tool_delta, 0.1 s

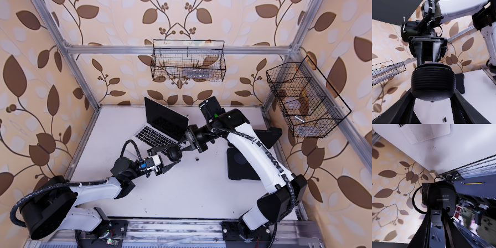R -27 574 355, -80 59 -11, 43 44 -79, 17. L -50 606 347, 92 -26 29, 38 44 -81, 57. Camera 888, -1 77 63, 100 1 0

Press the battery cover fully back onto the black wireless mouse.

R499500506500502499493 L500500500500500500459
